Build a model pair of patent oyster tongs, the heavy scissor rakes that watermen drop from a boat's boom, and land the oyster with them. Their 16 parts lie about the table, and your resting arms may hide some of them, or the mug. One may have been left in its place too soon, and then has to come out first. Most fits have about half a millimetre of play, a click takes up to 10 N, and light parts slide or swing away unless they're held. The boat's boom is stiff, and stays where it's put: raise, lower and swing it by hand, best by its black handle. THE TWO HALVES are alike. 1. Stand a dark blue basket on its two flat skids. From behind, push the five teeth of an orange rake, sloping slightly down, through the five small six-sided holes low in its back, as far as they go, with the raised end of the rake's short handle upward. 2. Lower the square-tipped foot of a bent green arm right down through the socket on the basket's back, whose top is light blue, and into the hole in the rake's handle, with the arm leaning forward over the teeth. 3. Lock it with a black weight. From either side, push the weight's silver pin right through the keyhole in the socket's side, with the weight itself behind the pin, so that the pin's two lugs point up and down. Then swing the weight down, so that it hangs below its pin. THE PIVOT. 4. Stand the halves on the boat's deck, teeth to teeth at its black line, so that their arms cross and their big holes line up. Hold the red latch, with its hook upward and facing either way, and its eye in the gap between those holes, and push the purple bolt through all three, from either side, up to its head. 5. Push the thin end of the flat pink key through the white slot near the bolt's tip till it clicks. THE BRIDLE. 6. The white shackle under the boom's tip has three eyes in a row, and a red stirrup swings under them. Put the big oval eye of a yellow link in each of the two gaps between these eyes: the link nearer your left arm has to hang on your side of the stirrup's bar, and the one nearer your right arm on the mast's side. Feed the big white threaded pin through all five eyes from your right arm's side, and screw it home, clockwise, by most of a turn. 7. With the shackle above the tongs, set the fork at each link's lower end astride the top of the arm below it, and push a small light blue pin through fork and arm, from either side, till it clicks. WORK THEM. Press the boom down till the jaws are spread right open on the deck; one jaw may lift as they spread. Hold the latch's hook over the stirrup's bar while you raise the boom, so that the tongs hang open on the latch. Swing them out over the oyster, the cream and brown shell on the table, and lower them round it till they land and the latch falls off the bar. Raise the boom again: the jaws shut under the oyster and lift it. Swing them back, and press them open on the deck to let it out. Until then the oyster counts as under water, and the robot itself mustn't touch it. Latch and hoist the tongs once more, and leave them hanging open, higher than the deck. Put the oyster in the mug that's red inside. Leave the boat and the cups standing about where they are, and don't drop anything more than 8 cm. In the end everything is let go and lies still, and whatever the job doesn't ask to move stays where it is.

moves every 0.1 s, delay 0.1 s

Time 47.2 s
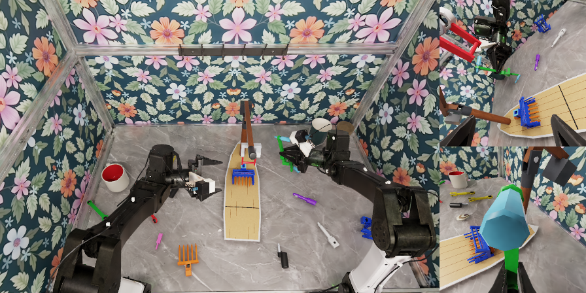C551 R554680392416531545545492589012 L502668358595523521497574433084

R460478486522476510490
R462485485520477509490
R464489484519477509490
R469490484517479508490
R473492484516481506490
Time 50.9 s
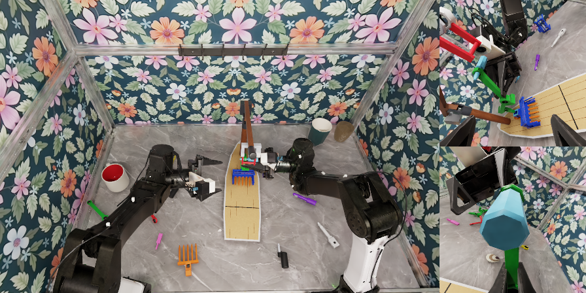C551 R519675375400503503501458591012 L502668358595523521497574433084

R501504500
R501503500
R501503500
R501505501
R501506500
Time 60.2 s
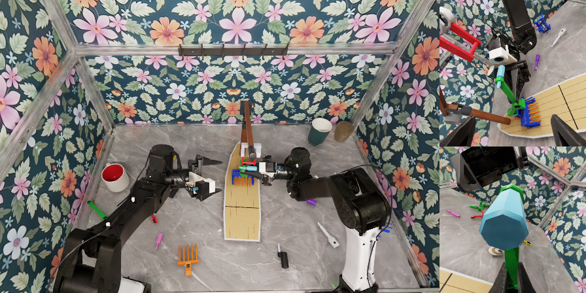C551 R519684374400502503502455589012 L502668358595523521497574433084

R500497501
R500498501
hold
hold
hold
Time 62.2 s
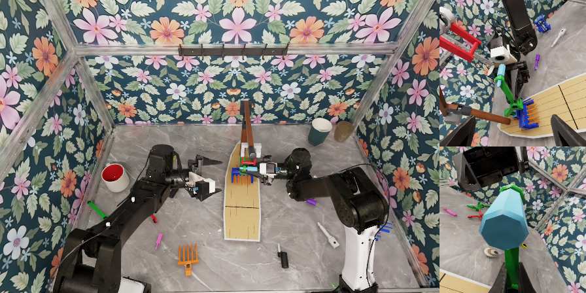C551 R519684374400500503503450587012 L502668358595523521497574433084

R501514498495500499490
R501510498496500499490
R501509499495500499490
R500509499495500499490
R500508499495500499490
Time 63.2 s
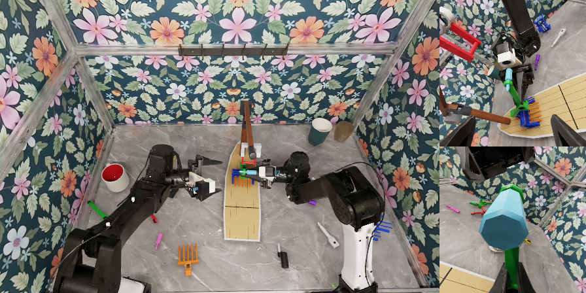C551 R519688374400501503502452588011 L502668358595523521497574433084

R499497501
R499497501
R500498501
R500498501
hold
hold
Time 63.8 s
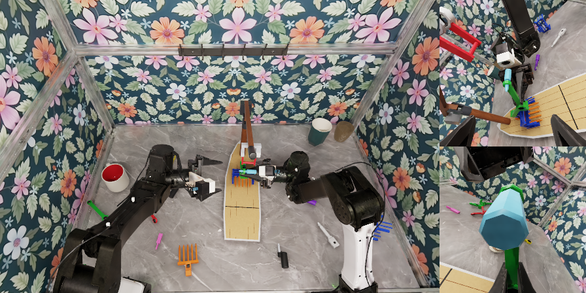C551 R519688374400501503503453588011 L502668358595523521497574433084

hold
hold
R500498499501500500514
R500498499500500500514
R500499499501500500512
R500495500504500501500
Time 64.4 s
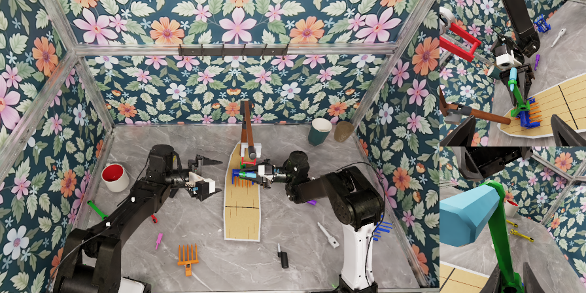C551 R519689374400502503502458591023 L502668358595523521497574433084

R500494500506500501500
R500494500506500501500
R500494500505500501500
R500494500505500501500
R515495499504501501500
R529496499503502501500
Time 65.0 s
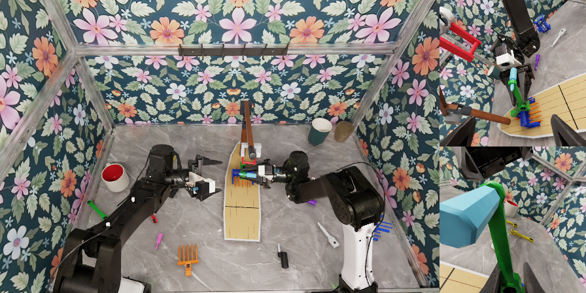C551 R519689374400502503502457590024 L502668358595523521497574433084

R536497497
R537493497502501500500
R529486494507502500500
R523483492511503500500
R519482491517505499500
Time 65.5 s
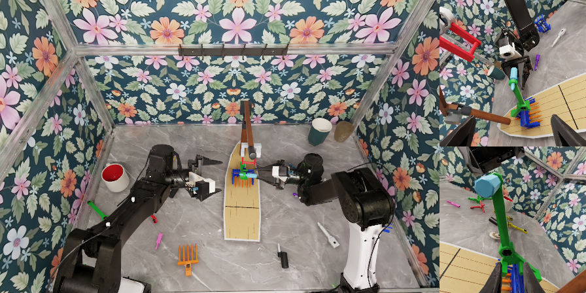C551 R532690375400502510508454589024 L502668358595523521497574433084

R517481492522508498500
R515480492524510497500
R513479494526512496500
R511480497526514495500
R509482498526515494500
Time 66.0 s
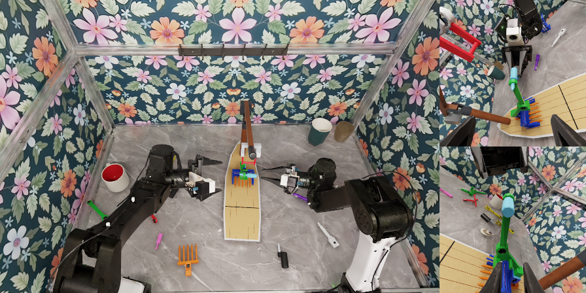C551 R537683370402501519513433573024 L502668358595523521497574433084

R507484498525516493506 L514499505499499500500
R504486498524516492506 L528498510498499501500
R500487497523516491510 L539496516497498500460
R496489496521515490508 L542491519498497499460
R496494498515512492505 L528488517499495498473
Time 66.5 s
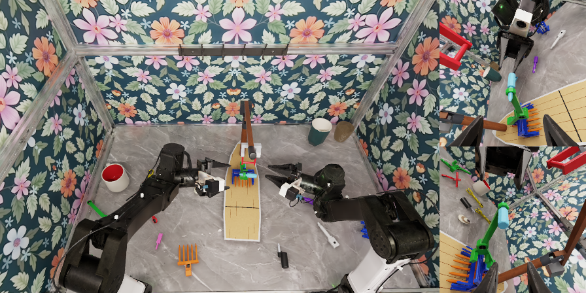C551 R539676367407499536518412545034 L510670359595525518495571430056

R495496499514512491500 L514488513501495498494
R493497498515514490500 L505489509501496498500
R488495494516514489500 L503489507502497499500
R488493494516514489500 L502490506502498499500
R492495498514513490500 L502490505
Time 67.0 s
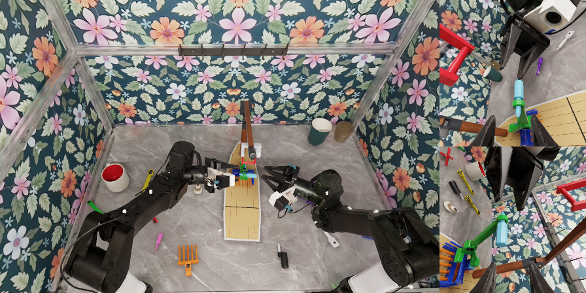C551 R535672364412499547512403522036 L515670362594525521497570429041

R495500501510512491500 L502491504
R496503501507510492500 L502492503
R495502500506509493500 L502495502
R495500499505508493500 L502497501
R495499498505507494500
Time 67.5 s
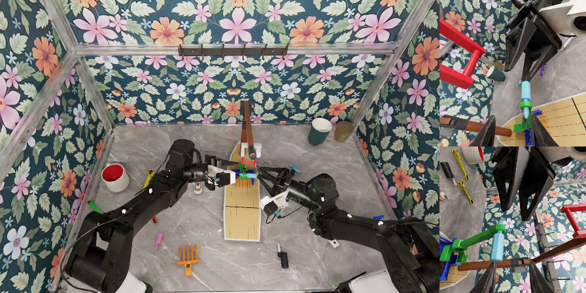C551 R531670363417500555505400507036 L515668363594524523499571430041

R495499498505507494500
R497500499504505496500
R499502500502504497500
R501502500501503498500
hold
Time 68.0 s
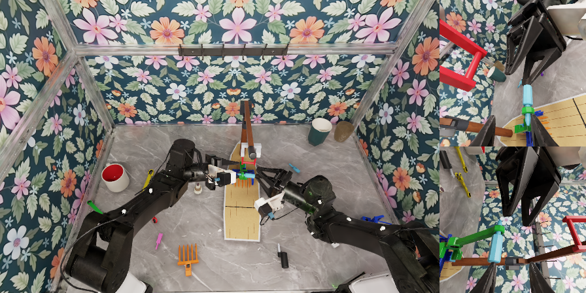C551 R530669362420500560500400501036 L516667363594524523499571430041

R499501498
R499501498
R499500498
hold
hold
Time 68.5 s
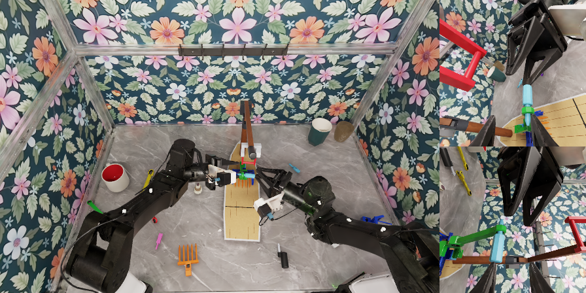C551 R529670362421501561499400500037 L516667363594524523499571430041

hold
hold
hold
R499505498501501500500 L498506498501501499500
R497510496502502499500 L497511496503502499500
R497511496503502499500 L496515494503503498500
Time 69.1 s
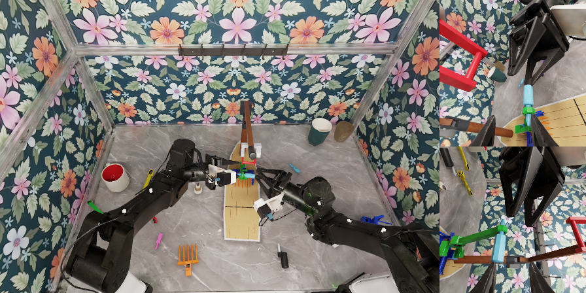C551 R529671361421502561498400501037 L516667364595523523499572431041

R497509499505502500500 L496519492502504499500
R497505503504503501500 L499516492501504499500
R496503505504502501500 L501511493501503499500
R494498507503502501500 L504509495
R493497509503501501500 L506509496
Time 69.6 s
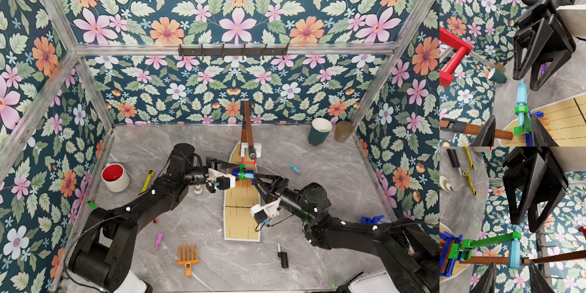C551 R528675360422502562497400499037 L516670363595521522499574433041

R492496510 L506510496
R492493511503500501500 L507510497
R491492511503501502500 L506508499
R491492511503500502500 L507508500
R491494511 L507506501
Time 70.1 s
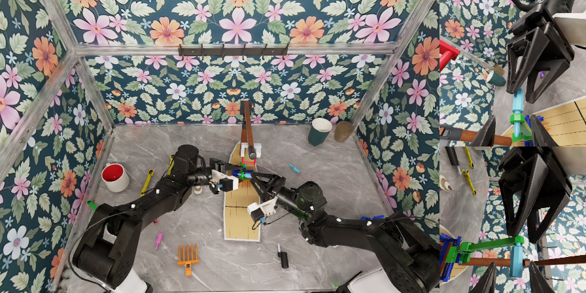C551 R526675362422502563497400499037 L519672362596521520498575433041

R494494509 L504504501
R495493507503501502500 L501502502
R496494506503500502500
R497494505
R497494506
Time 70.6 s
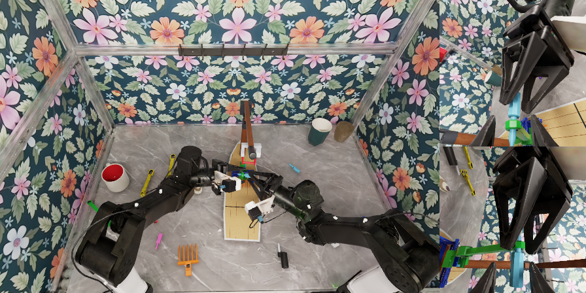C551 R524676363422502563497400499037 L520674362596521520498574433041

R498493505
R498494505
R499497503
hold
hold
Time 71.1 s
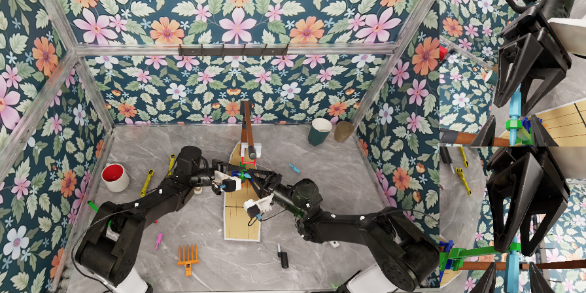C551 R523674364422499563498400497037 L520674363596521520498574433041

hold
hold
R500501500499500499469 L500500500500500500466
R500501500499500499469 L500500500500500500466
R500501500499500499484 L500500500500500500483
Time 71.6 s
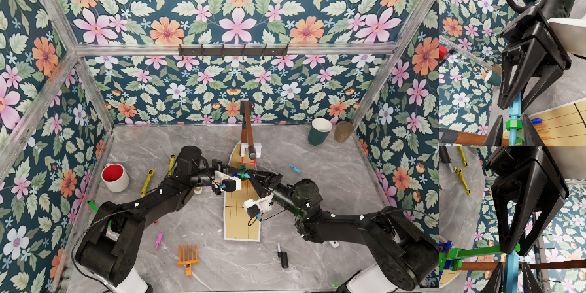C551 R523674364422499563498400496017 L520674363596521520498574433020

R500501500499500499494 L500500499500500500492
R500501499499500499494 L500500499500500500492
R500501499499500499494 L500500499500501500492
hold
hold
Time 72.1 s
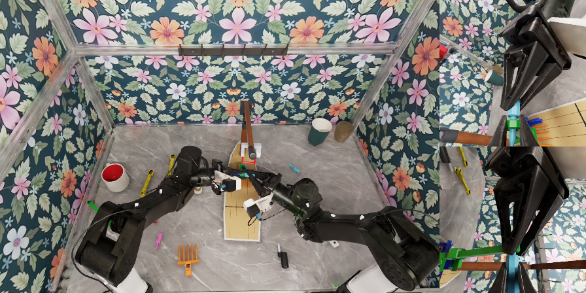C551 R523674365422499563498400496012 L520674363596521521498574433016

hold
hold
hold
hold
hold
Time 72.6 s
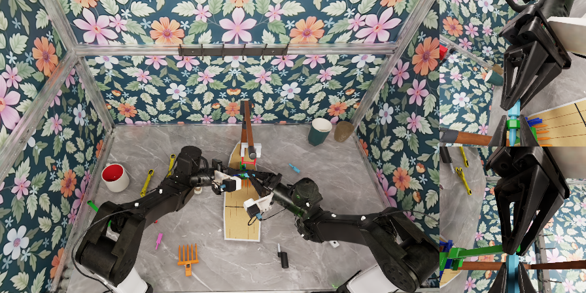C551 R523674364422500563498400497012 L520674363596521521498574433016

R502501500
R504501499 L499500499
R505501499
R506501499
R508501499
R509501499
R509501499
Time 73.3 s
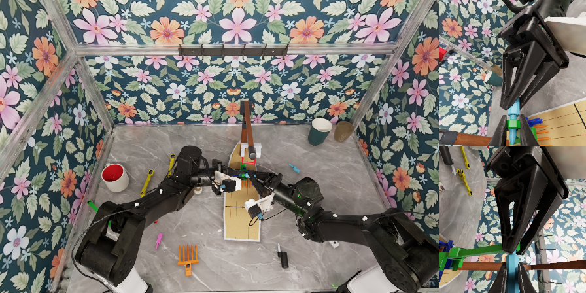C551 R524674364421500562497400497012 L521674362596521519498574433016

R511502500 L500500501
R510502501
R509502501 L499500502
R507501501 L499500502
R506502502 L499500502
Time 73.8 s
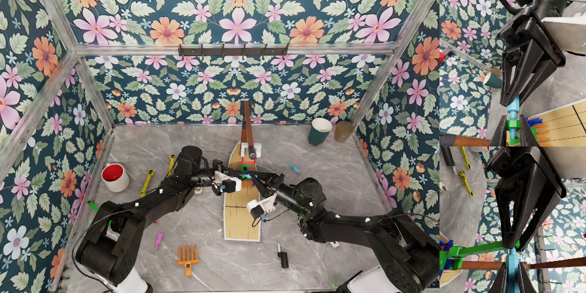C551 R525674363421500561497400497012 L521674362596521518497574432016

R506502502 L499500502
R506502502 L499500502
R505501501 L499500502
R504501501
R502501501
R501501501
hold
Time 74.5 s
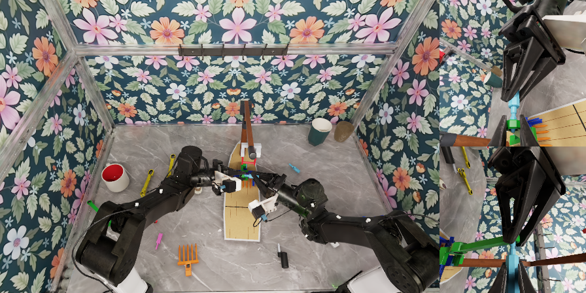C551 R526674363421500562498400497012 L521674362596521519497574433016

hold
hold
hold
hold
hold
hold
